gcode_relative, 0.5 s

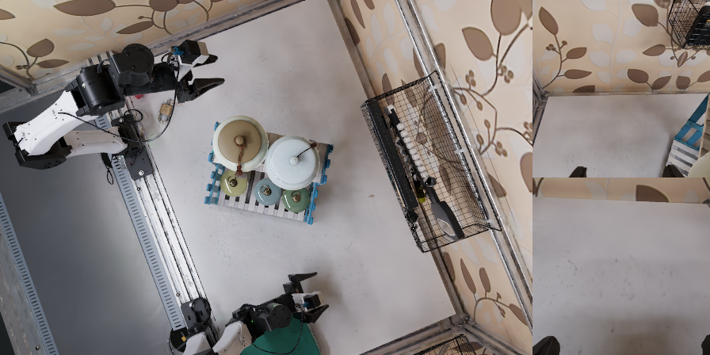R 371 -302 85, 92 -7 -39, -5 -100 6, 90. L 324 300 423, 92 -11 -38, -8 -99 8, 46. Camera 326 3 1296, 2 5 -100, 93 -36 0

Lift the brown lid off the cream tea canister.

T2 G91 G1 X-27.6 Y-60.9 Z13.2 A2.4 B3.2 C-10.6 S45.4
